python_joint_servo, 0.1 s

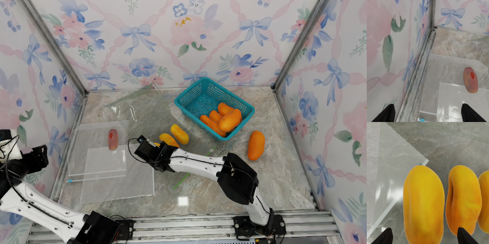R joints 62 120 94 -38 26 8, 298 103 83, 57 14 -81, 63 -70 32, 66. L joints 65 62 75 -59 41 33, 210 494 318, 82 20 -54, 25 -97 1, 74. Camera -85 -2 918, 55 -1 -84, -3 -100 -1
right.servo_j([1.085, 2.101, 1.644, -0.657, 0.460, 0.148])
right.gripper.move(0.066)
left.servo_j([1.140, 1.077, 1.313, -1.036, 0.712, 0.572])
left.gripper.move(0.074)

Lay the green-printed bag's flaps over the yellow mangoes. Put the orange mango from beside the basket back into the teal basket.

right.servo_j([1.099, 1.993, 1.719, -0.834, 0.472, 0.181])
left.gripper.move(0.075)
